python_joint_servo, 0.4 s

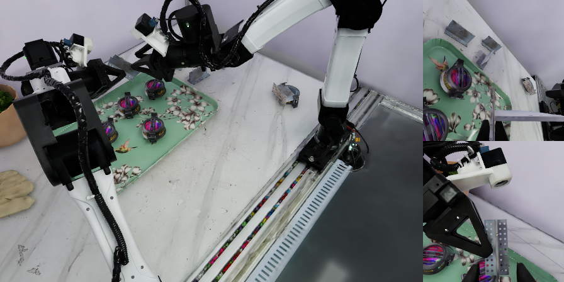R joints 28 95 53 26 2 -13, 436 -62 194, 86 43 -28, 49 -84 24, 33. L joints -19 138 115 -24 65 -4, 480 -28 150, -3 -95 -31, -67 -20 71, 2. Camera -127 331 648, 43 -51 -75, -76 -65 1
right.servo_j([0.491, 1.666, 0.929, 0.457, 0.043, -0.233])
right.gripper.move(0.033)
left.servo_j([-0.340, 2.409, 2.004, -0.427, 1.130, -0.067])
left.gripper.move(0.002)

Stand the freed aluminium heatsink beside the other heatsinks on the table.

right.servo_j([0.488, 1.755, 0.976, 0.495, 0.044, -0.235])
right.gripper.move(0.032)
left.gripper.move(0.000)
